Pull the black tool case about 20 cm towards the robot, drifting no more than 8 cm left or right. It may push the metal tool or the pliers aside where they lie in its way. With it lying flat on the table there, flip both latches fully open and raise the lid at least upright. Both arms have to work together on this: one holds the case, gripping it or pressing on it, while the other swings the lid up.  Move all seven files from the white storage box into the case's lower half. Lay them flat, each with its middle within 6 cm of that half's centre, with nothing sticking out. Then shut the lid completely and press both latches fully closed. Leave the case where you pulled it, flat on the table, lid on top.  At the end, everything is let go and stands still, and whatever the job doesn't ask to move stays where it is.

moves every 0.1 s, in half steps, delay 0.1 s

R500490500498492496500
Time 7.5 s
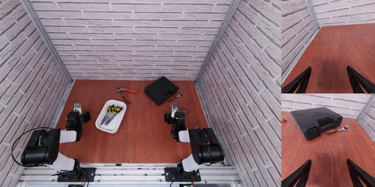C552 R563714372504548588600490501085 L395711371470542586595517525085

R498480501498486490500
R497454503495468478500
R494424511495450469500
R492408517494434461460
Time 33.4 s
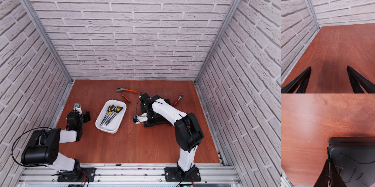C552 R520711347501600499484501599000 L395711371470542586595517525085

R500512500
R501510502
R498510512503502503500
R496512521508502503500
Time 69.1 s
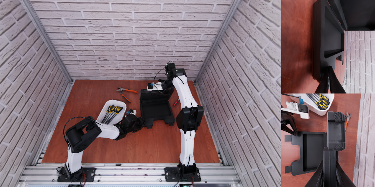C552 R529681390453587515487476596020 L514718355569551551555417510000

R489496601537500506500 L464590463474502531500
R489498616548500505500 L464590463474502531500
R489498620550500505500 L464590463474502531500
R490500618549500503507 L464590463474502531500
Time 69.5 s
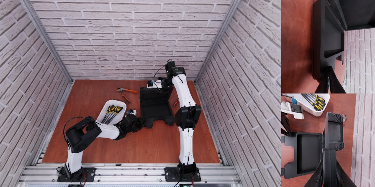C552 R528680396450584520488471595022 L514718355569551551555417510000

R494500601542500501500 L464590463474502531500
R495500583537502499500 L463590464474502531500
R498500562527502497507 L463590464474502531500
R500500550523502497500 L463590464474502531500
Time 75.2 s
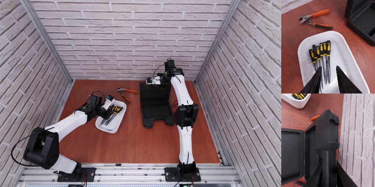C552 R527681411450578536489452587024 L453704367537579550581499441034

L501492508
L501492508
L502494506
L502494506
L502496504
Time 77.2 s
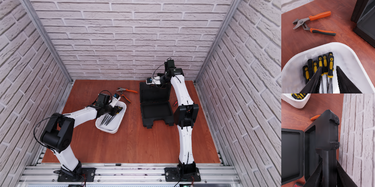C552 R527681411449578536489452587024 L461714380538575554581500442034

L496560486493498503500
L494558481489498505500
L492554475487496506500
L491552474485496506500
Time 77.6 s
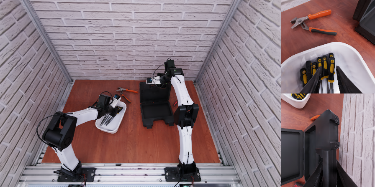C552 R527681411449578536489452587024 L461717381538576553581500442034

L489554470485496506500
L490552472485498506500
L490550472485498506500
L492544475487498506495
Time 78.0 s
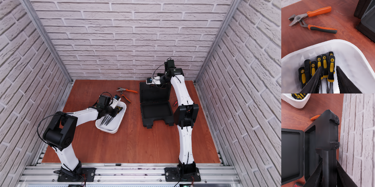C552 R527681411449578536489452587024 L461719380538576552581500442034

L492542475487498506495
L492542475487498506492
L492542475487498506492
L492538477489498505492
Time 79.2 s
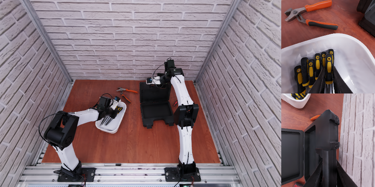C552 R527681411449578536489452587024 L461722379537577551582499443015

L497514488494500502500
L497514488494500502500
L497514488494500502500
L497514488494500502500
L497514488494500502500
L497514488494500502500
L498500494496500502500
L500486500500500500500
L502452499
L503420501502502499500
L498374496
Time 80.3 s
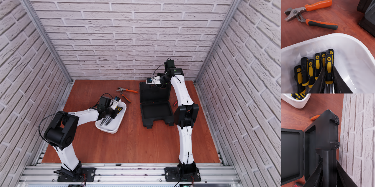C552 R527681411449578536489452587024 L460722378536579550582499443015

L496330502509500496500
L510310513518502492500
L523316518525502492500
L558368503523508492500
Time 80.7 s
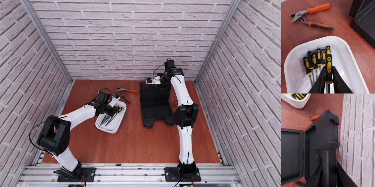C552 R527681411449578536489452587024 L460708375534582545582498443015

L589410490522514495500
L628430484524520496500
L652430493532524493500
L668434516535524489500
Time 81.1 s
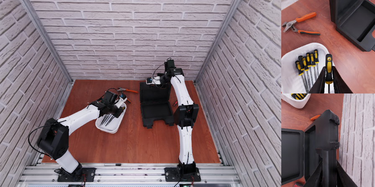C552 R527681411449578536489452587024 L474703367537583542575500434015

L675442536534522488500
L675446562535520485500
L678444578537520484500
L678442589538522481500
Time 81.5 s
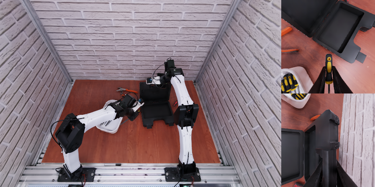C552 R527681411449578536489452587024 L500707365541583539563505422015

L677444591536524482500
L665444585534526483500
L653446576531526486500
L625456563528524488500
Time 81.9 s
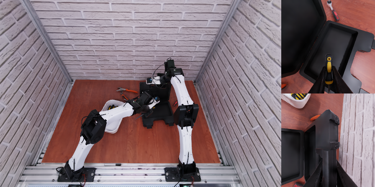C552 R527681411449578536489452587024 L527710376548578540553511416015

L605462557523522488500
L570488557518516486500
L548508560514514481500
L528514555511510480500
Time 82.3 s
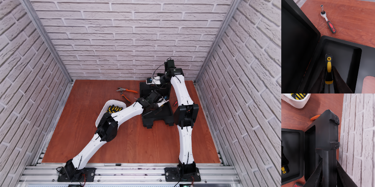C552 R527681411449578536489452587024 L542716383552576540545515412015

L525504557512508477500
L525476557516506476500
L522486545516504482500
L517496534512504488500
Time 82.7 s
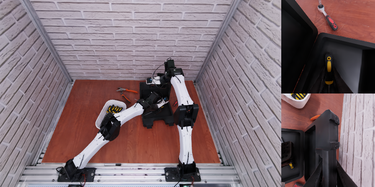C552 R527681411450578536489452587024 L543723386555574538543513411015

L515504529512504493500
L511504526508504494500
L507504521507502497500
L503504518506502498500
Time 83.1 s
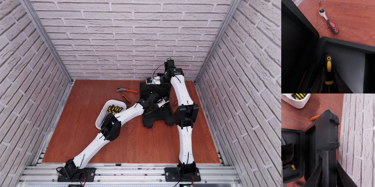C552 R527681411450578536489452587024 L545723388558571540543515411015

L500506515
L500506515
L500506515
L499506513
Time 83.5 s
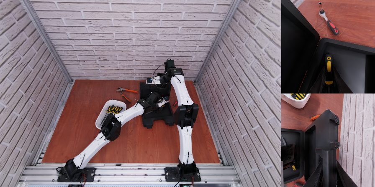C552 R527681411450578536489452587024 L546723389558571540543515411015

L496506511
L495506509
L495506509
L495506509502500499514
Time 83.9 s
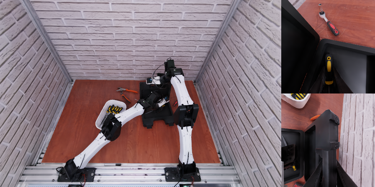C552 R527681411450578536489452587024 L546723389559570540542516411015

L495506509502498499509
L496506506
L497506497
L497506497
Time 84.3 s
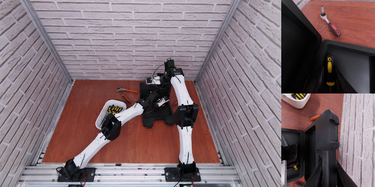C552 R527681411450578536489452587024 L546722390560569541542516411024

L496506495
L496506495
L493494494
L492478492498500501500
L489452490499500498500
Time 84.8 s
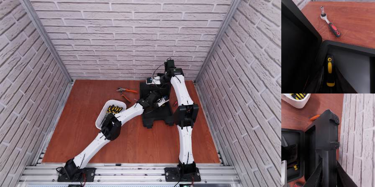C552 R527681411450578536489452587024 L546722391561568541542516411024

L485424485
L469398470501498502500
L459376455502496504500
L436364447505490502500
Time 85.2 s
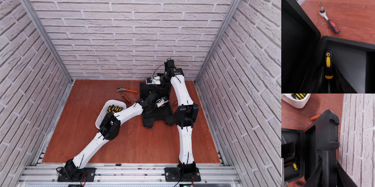C552 R527681411450578536489452587024 L542722387557572539542515410024

L428348455508486494500
L413336466513478484500
L405330478515472474500
L395334484515468469500
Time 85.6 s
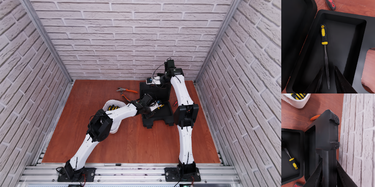C552 R527681411450578536489452587024 L524720374545582535545513412024

L387338495516464467500
L384346498516462467540
L382356494517464469540
L380374500515464469522
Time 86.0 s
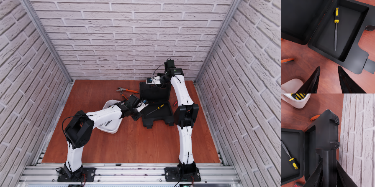C552 R527681411450578536489452587024 L500711368539583540560510421053

L377392508513464470500
L373414520512464473500
L372430527513466475500
L387440531513472475500
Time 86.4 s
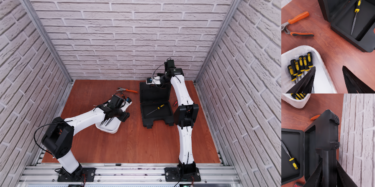C552 R527681411450578536489452587024 L474708366532584544576506435064

L401442532516476476500
L433440531517484479500
L457440527519490483500
L496428526523500483500
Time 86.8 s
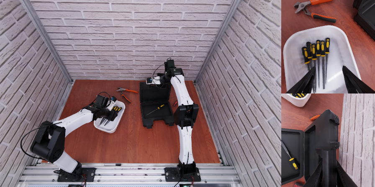C552 R527681411450578536489452587024 L454711367527585545586500449064

L515420524526504484500
L521418524526506484500
L522418525527504486500
L520418526527504486500
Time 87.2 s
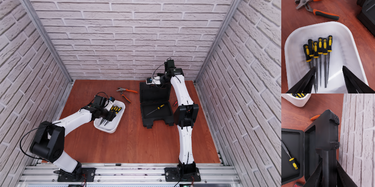C552 R527681411450578536489452587024 L452712367528585544586498449064

L520418526527504486500
L517424525525504487500
L515442520520502491500
L511464515513502494500
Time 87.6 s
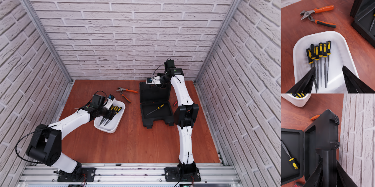C552 R527681411450578537489452587024 L454705369532580550585499448064

L505482511506500498500
L501492508
L502496504
hold
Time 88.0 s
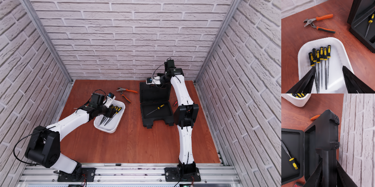C552 R527681411450578537489452587024 L455701371534577554585499448064

L499504498
L497504499
L497504499
L499504498
L499504498
L499504498
L497504499
L499504498
L497504499
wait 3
L502512506
L506520513
L514544533
L521564554500502500500
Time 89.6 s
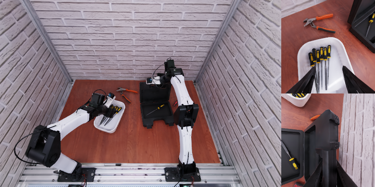C552 R527681411450578537489452587024 L455703371533578553585499448064

L523574558
L523570553506502498500
L519550540509502496500
L516532532511502495500
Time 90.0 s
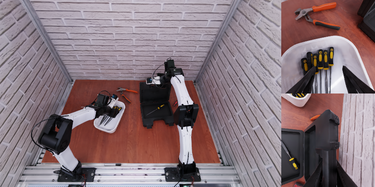C552 R527681411450578537489452587024 L457716377532580550585498448064

L512514523509502496500
L508508514507502497500
L506508504
L505510502
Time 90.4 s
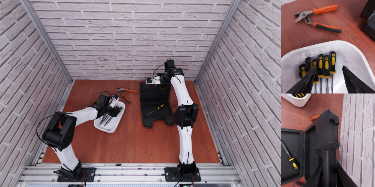C552 R527681411450578537489452587024 L458718381533578553585499448064

L504512498
L503514497
L502514495
L501514493
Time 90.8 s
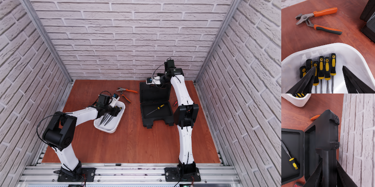C552 R527681411450578537489452587024 L459718382534577554585499448064

L501512493
L499508494
L501502497
hold
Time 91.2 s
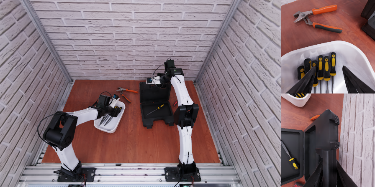C552 R527681411450578537489452587024 L459719381534577554585499447064

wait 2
L502506499
L502512499
L501522497
L501526497
L502526499
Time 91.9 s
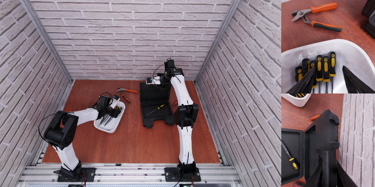C552 R527681411450578537489452587024 L459721381534577553585499447064

L500524500
L497526493496498502500
L493522490493498505500
L486534478486498508500
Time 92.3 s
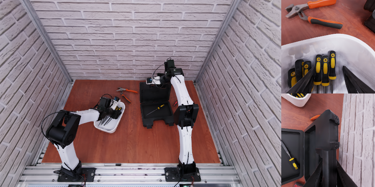C552 R527681411450578537489452587024 L460724380535577553584499446064

L478550464479496511500
L476556460477496512500
L472562455475496513500
L472560455475496513500
L472560455475496513500
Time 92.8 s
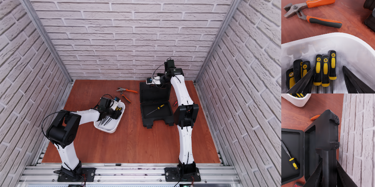C552 R527681411450578537489452587024 L460725380535578552584499445064

L472560455474494511495
L474560455474494511495
L474560455472494512492
L474560455472496512492
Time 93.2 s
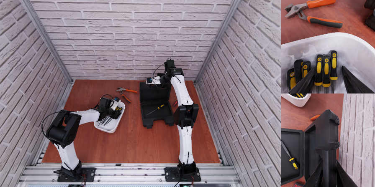C552 R527681411450578536489452587024 L460725380534577553584500446059

L475556456474496511492
L476556456474496511492
L476556456474496511492
L476556454474496511492
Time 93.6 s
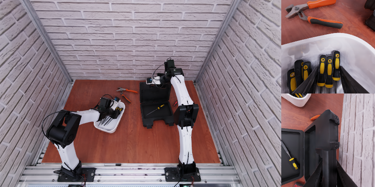C552 R527681411450578536489452587024 L460725380534577554584500446048

L476556454472496512492
L476556454472496512495
L476556454472496512495
L476556454474496511506
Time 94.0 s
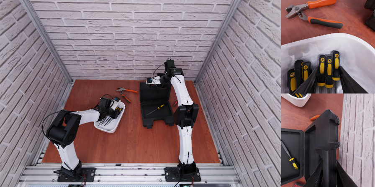C552 R527681411450578536489452587024 L460725380534577554584500446046

L478556453474496509500
L478556453474496509500
L476556454472496512500
L476556454472496512500
L476556454474496511500
L476556454474496511500
L478556453474496509500
L481544462478498510500
L485534470482498508500
L491512484491498504500
L500492500500500500500
L498464501
L498436501498498501500
L495398498
L494360501
L499324507509496496500
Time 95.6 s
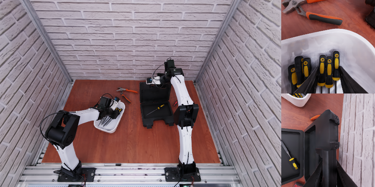C552 R527681411450578536489452587024 L459722378533581549584499446046

L499312507513496494500
L515348494511502495500
L531388482507506497500
L574430466508514499500
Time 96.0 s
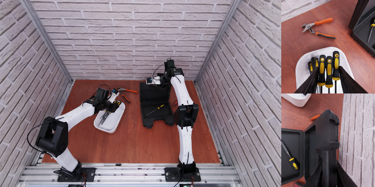C552 R527681411450578536489452587024 L460701379534579551583500445046

L607448460510520498500
L638450466516524497500
L650450479520524496500
L656458502522524495500
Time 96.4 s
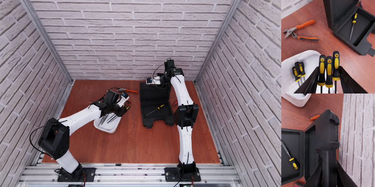C552 R527681411450578536489452587024 L479700369540580545574501432046

L658468517521524493500
L659472540523524492500
L661470555524524490500
L663468565526526489500
